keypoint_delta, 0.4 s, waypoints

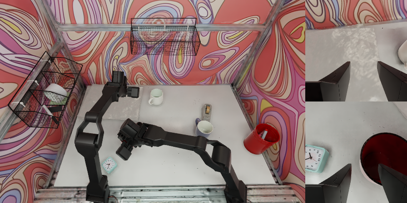R -133 750 365, -54 79 30, 48 0 87, 35. L -162 692 666, 10 70 71, 99 -1 -13, 35. Camera 865, 0 76 64, 100 0 0

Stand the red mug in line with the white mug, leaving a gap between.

R476536514497499497501499505 L500500500496500501504500499
